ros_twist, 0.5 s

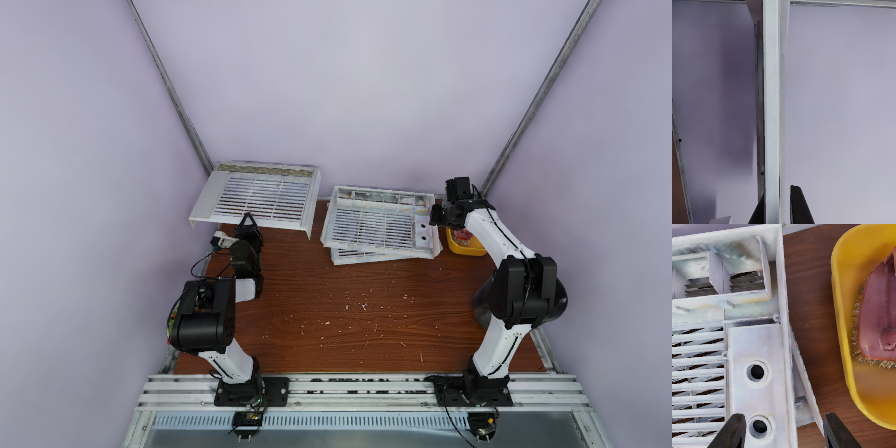R 493 -292 164, 55 -4 -83, -20 -98 -9, 49. L 459 353 227, 97 20 12, -12 1 99, 11. Camera -112 53 891, 63 2 -78, 0 -100 -2

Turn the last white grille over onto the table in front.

right_twist: {linear: {x: 0.019, y: -0.117, z: -0.012}, angular: {x: -0.20, y: -0.41, z: -0.12}}
right_gripper: {position: 0.040}
left_twist: {linear: {x: -0.066, y: -0.058, z: 0.108}, angular: {x: 0.75, y: -0.05, z: 0.11}}
left_gripper: {position: 0.000}
